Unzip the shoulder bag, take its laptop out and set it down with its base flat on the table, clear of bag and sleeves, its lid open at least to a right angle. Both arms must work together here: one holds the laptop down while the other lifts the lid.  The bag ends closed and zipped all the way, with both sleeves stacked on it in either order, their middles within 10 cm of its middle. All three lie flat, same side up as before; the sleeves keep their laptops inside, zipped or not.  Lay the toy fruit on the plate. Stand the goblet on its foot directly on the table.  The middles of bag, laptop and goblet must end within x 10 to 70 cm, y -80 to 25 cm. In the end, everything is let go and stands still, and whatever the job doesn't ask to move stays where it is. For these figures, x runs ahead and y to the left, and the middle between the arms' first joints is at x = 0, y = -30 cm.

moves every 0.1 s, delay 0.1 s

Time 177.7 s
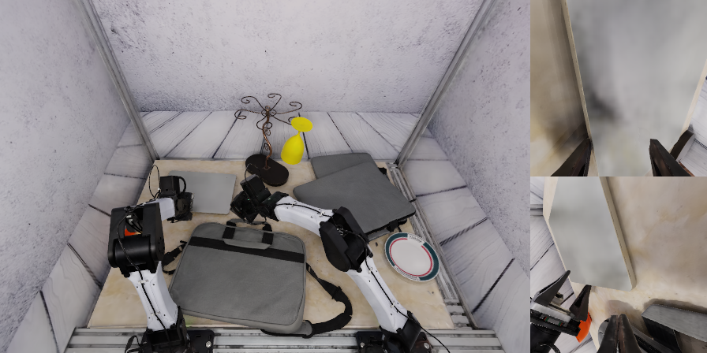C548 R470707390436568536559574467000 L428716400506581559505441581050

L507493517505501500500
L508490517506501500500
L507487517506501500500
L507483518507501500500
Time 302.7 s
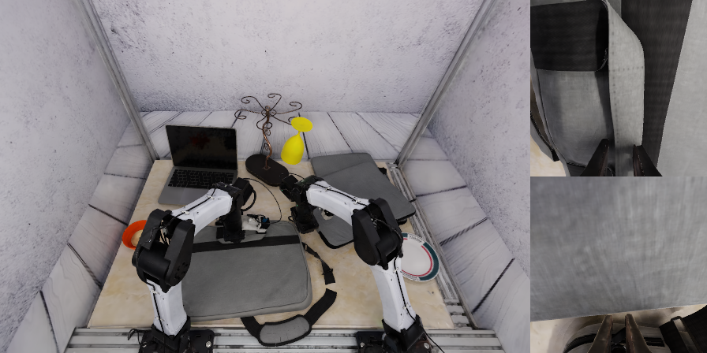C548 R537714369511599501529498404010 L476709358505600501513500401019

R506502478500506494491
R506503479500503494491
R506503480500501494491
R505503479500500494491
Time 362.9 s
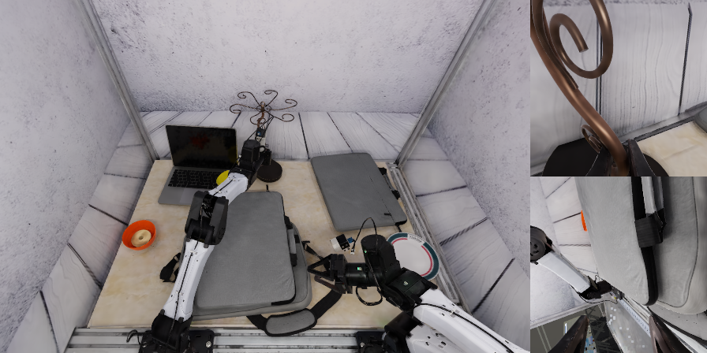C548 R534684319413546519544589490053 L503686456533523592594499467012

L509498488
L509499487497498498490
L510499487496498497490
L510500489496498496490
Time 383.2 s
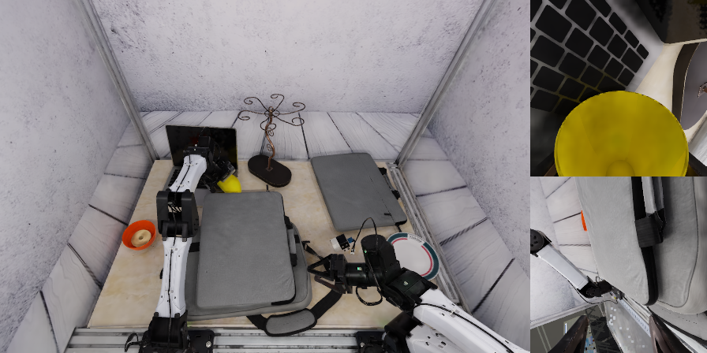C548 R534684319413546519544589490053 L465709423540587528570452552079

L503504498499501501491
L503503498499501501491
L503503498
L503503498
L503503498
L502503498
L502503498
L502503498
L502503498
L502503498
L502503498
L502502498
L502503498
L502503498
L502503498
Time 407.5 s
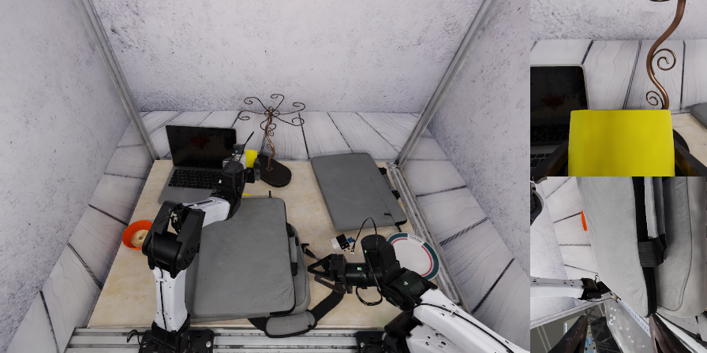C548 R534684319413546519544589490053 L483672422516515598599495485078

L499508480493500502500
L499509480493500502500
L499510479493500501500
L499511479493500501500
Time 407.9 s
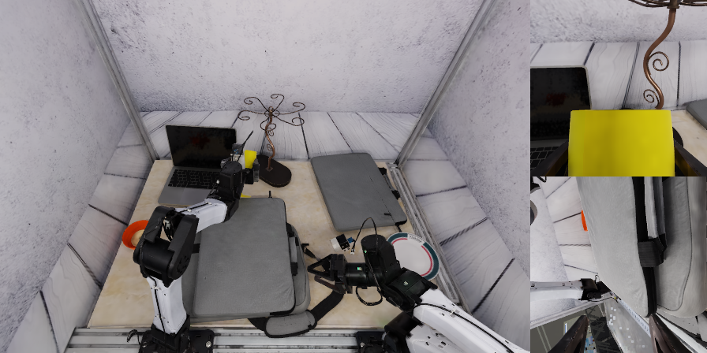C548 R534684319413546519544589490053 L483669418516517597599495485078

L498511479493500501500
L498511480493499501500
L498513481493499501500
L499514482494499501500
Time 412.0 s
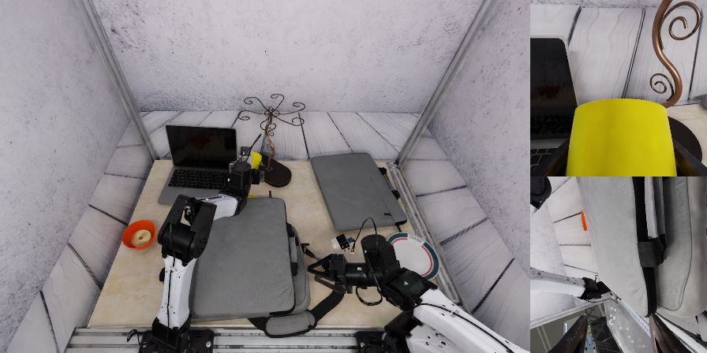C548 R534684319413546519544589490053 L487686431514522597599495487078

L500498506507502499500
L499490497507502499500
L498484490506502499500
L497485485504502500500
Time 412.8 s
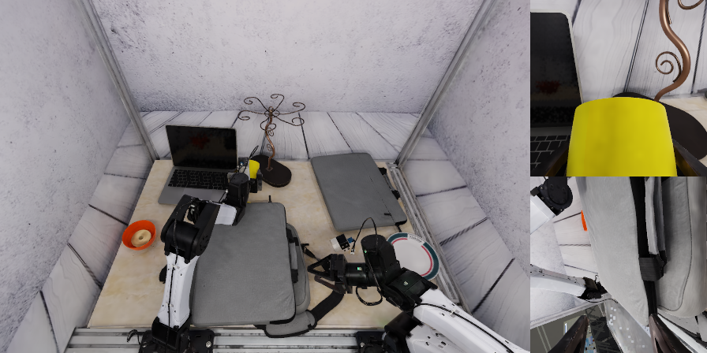C548 R534684319413546519544589490053 L485693426514519597599495487078

L498475479
L499476478501502500500
L500478478
L501481478500502500500
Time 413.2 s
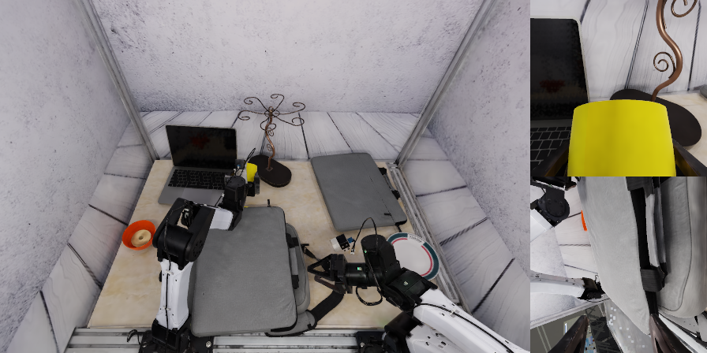C548 R534684319413546519544589490053 L483690419514520597599495487078

L501484478
L500486479499501501500
L499487480
L497485481499501500500
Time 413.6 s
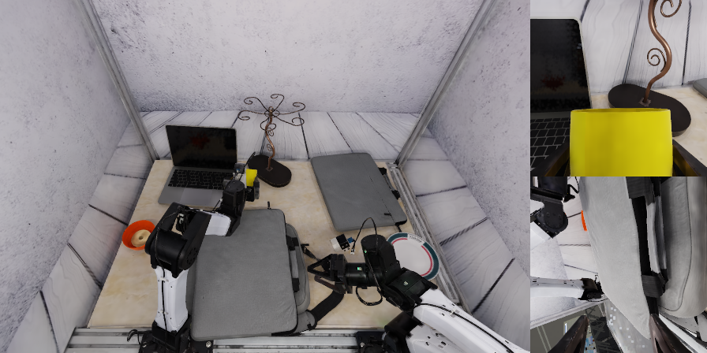C548 R534684319413546519544589490053 L483690413515522596599496486078

L496481482
L496480482501500499500
L497480482
L497482481501500499500
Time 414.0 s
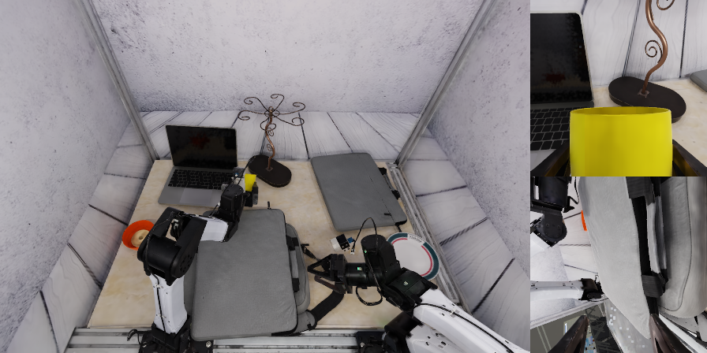C548 R534684319413546519544589490053 L482689408515525596599496485078

L497483487
L498483494
L499483498
L499485499
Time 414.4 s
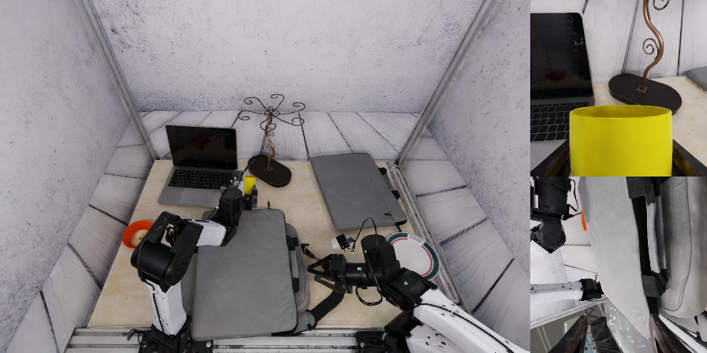C548 R534684319413546519544589490053 L481689404515526595599496485078

L500484508
L502483516
L504483525
L506485530
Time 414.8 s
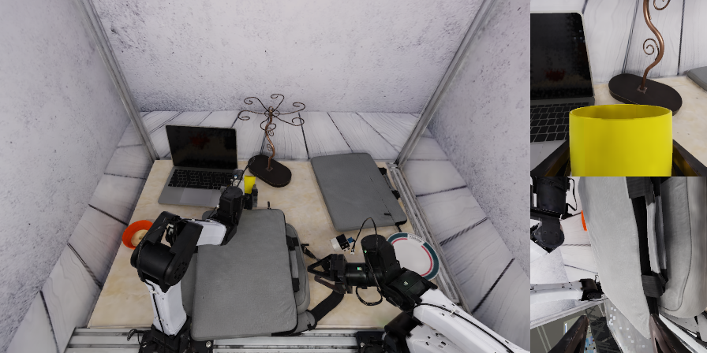C548 R534684319413546519544589490053 L482686406515525596599496485078

L506494529
L503501525
L501501522
L500500516
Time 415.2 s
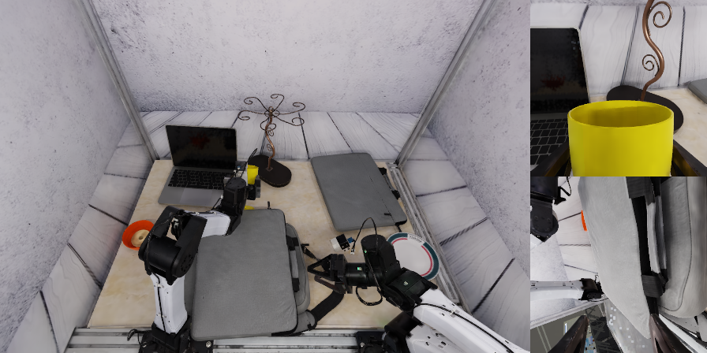C548 R534684319413546519544589490053 L484685413515523596599496486078

L501498514
L501499513
L502499514
L501499515
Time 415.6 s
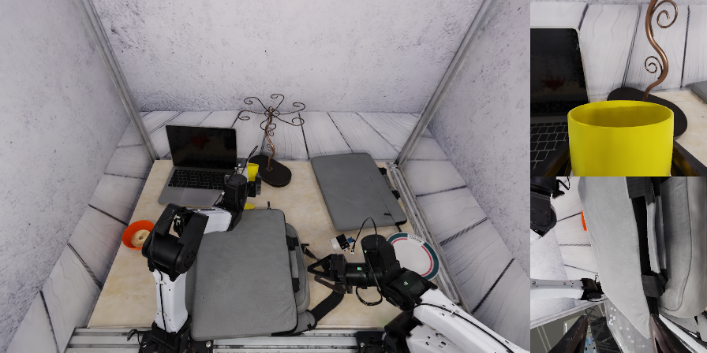C548 R534684319413546519544589490053 L484685416514524596599496486078

L501499515
L501498514
L501498511
L500498508
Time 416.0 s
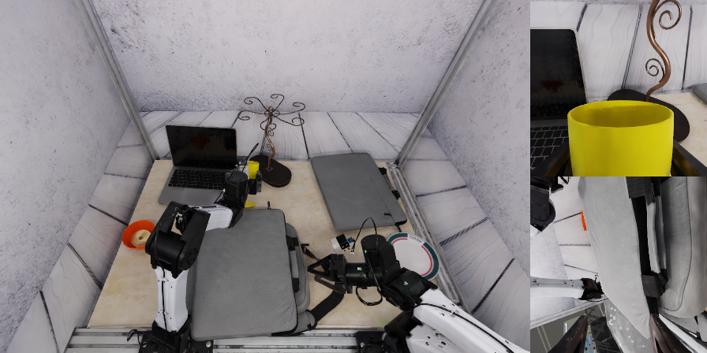C548 R534684319413546519544589490053 L485685418514524596599496486078

L499499507
L499499507
L499498507
L500498506
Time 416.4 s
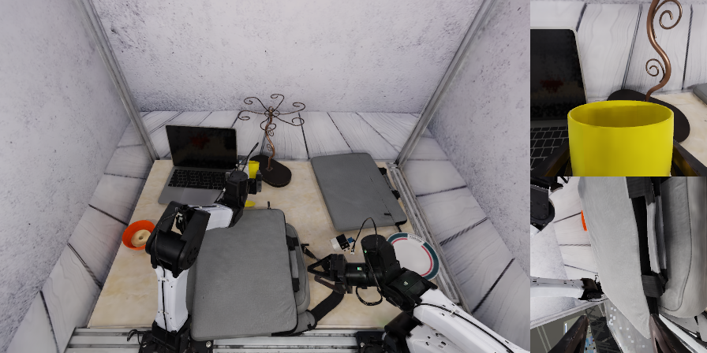C548 R534684319413546519544589490053 L485685419515524596599496486078

L500498505
L501499503
hold
hold
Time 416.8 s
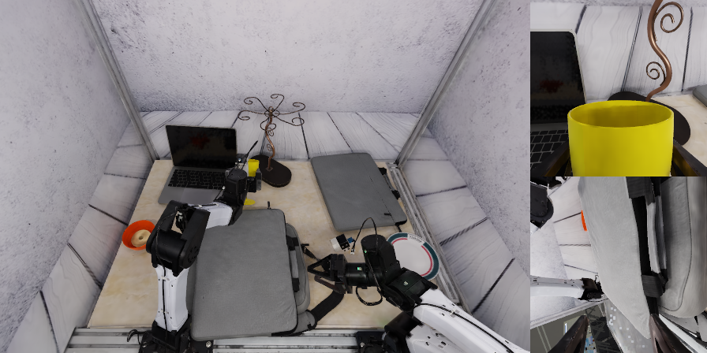C548 R534684319413546519544589490053 L485684420516524596599495485078

hold
hold
hold
L500494505504506499500
L501488510507513498500
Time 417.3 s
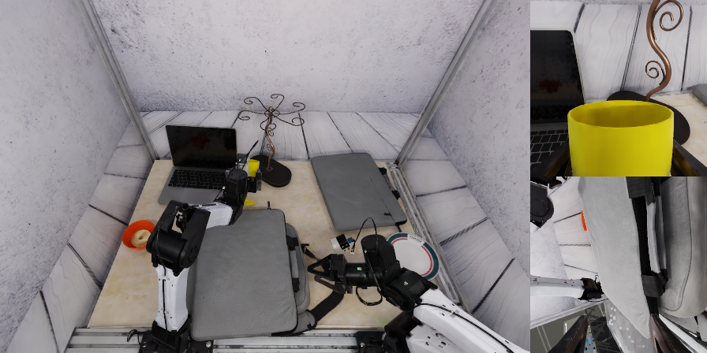C548 R534684319413546519544589490053 L485685420516524596599495484078

L503483514511519497500
L506478515513522496500
L512476513515525495500
L516477511516527495500
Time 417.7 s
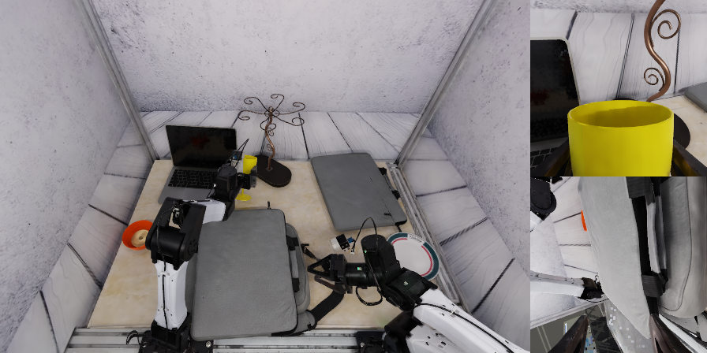C548 R534684319413546519544589490053 L483683426530518594595494471078

L517480509515528494500
L517484507514528493500
L517488505513528492500
L517490503512528491500
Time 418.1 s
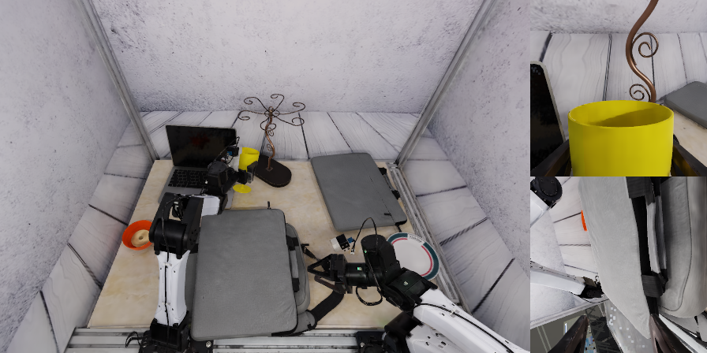C548 R534684319413546519544589490053 L485681431552505585586493449078

L516491502511528490500
L515492501510528490500
L514492501510528490500
L513493500510527490500
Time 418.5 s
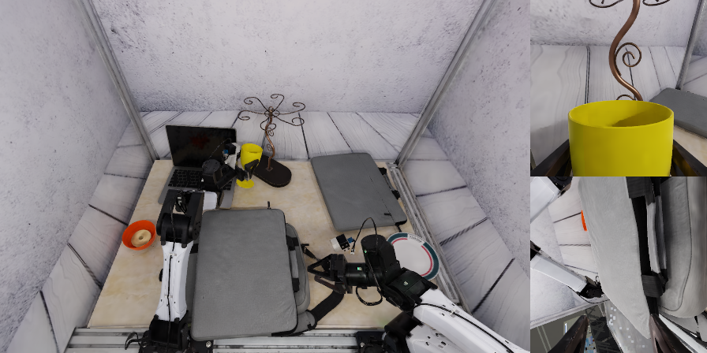C548 R534684319413546519544589490053 L488681436571492570570493429078

L512497498508525491500
L510501496506523492500
L508507493503517495500
L505510492501511497500
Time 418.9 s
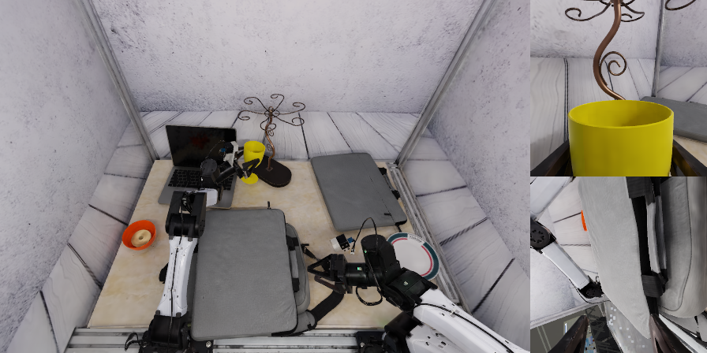C548 R534684319413546519544589490053 L491681438585479549549496413078

L503509492499506498500
L502507495499503498500
L501507498
L500507499
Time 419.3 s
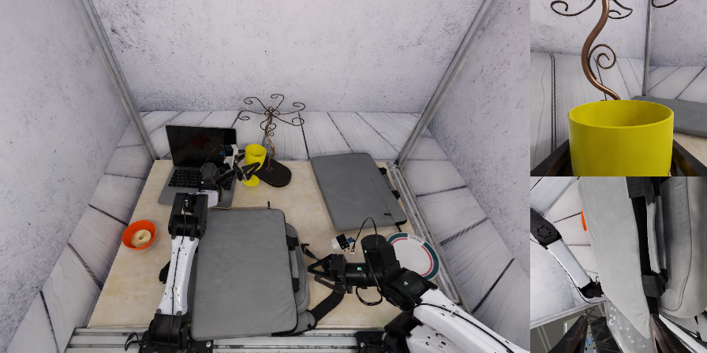C548 R534684319413546519544589490053 L492684436587478545545496411078

L500509500
L500510500
L500509500
L500510500
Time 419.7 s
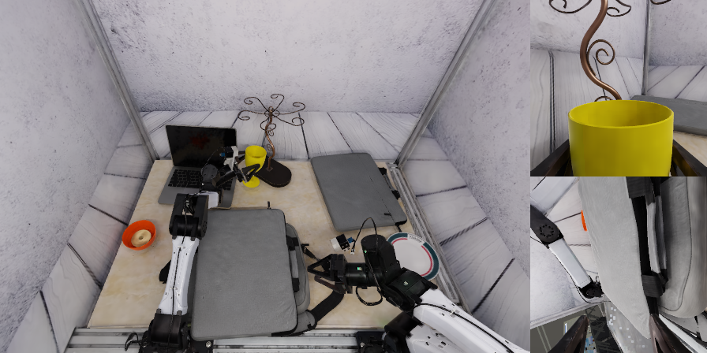C548 R534684319413546519544589490053 L492686436587478544545496411078

L500507500
L500505500
L500503500
L500502500
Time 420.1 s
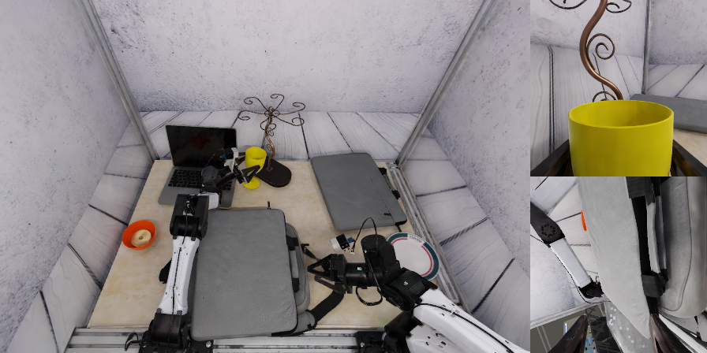C548 R534684319413546519544589490053 L492687436587478544545496411078

L500502500
L500503500
L500503500
L500502500
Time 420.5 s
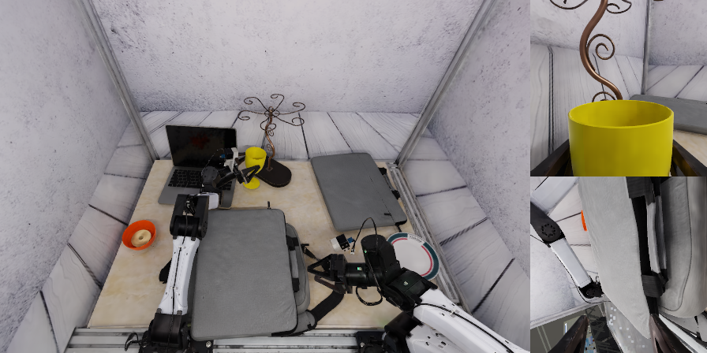C548 R534684319413546519544589490053 L492687436587477544544495411078

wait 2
L500502501
L500503500
L500503501
L500503501
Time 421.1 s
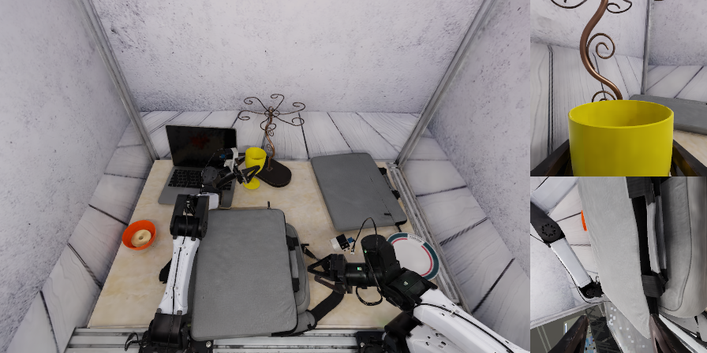C548 R534684319413546519544589490053 L492688436587477544544495410078

L500503501499499500514
L500503501
L500503501499499500496
L500503501499499500495
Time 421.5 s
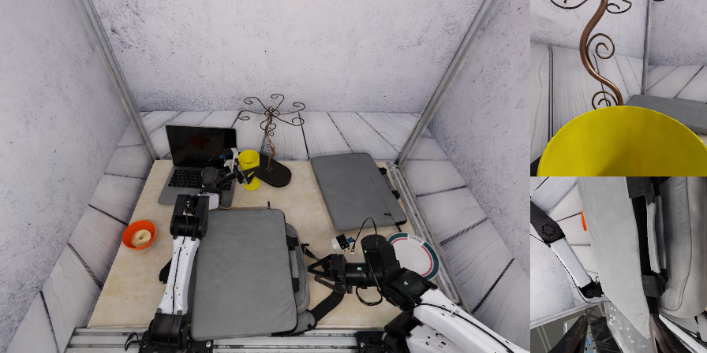C548 R534684319413546519544589490053 L492688436587477544544495411086

L500503501
L500503500
L500503500
L501503500
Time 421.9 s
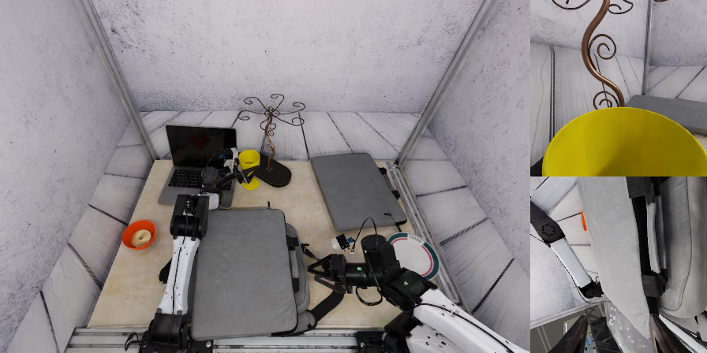C548 R534684319413546519544589490053 L492688436586477545545495411084

hold
hold
hold
hold
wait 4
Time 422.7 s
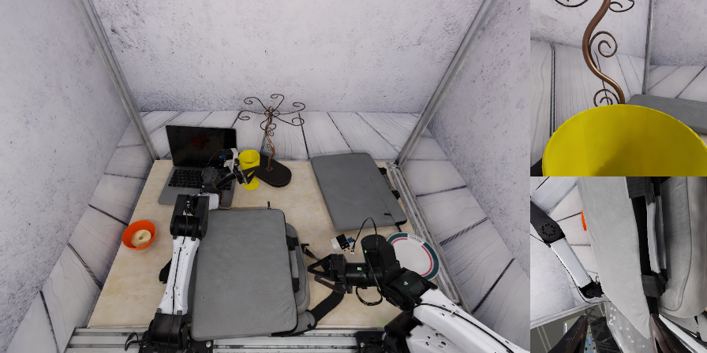C548 R534684319413546519544589490053 L492688436586477545545494411084

hold
L500500499500501500506
L500500499500501500506
hold
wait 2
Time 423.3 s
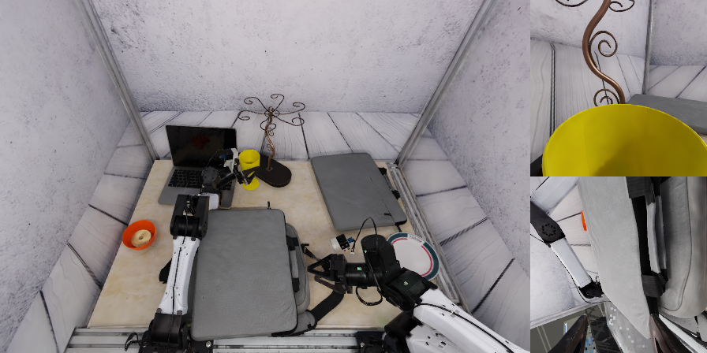C548 R534684319413546519544589490053 L492688436586477545545494411090

hold
hold
hold
hold
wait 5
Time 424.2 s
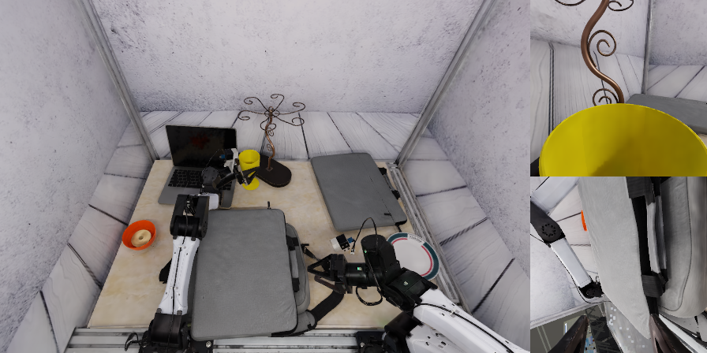C548 R534684319413546519544589490053 L492688436587478545545494411090

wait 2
L494499498500499502500
L488498494499499504500
L482498492498499505500
L479492490498500506500
L476481490500500507500
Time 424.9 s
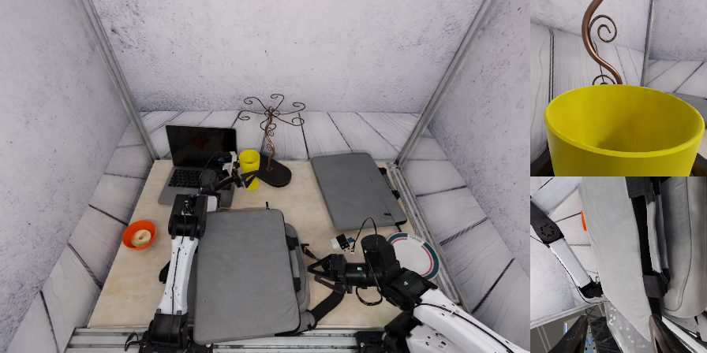C548 R534684319413546519544589490053 L489693434587482546545490411090

L474472488501500508500
L473468487502500509500
L472467486502500510500
L473469484501500511500
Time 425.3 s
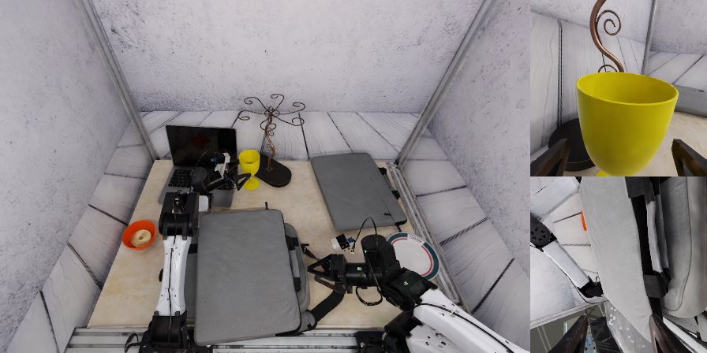C548 R534684319413546519544589490053 L481693431588490546545489412090

L473473482500499512500
L476474479498497513495
L478474477496495514495
L479474474495493516493
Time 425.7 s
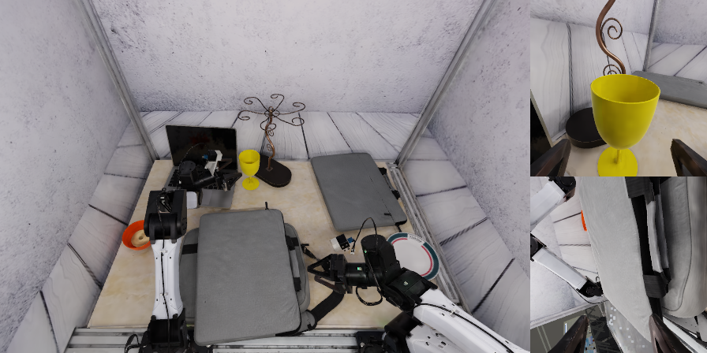C548 R534684319413546519544589490053 L473688426587501549549490413087

L479475473494492517500
L476478472492490518493
L473482471490489519495
L471487467488488521492
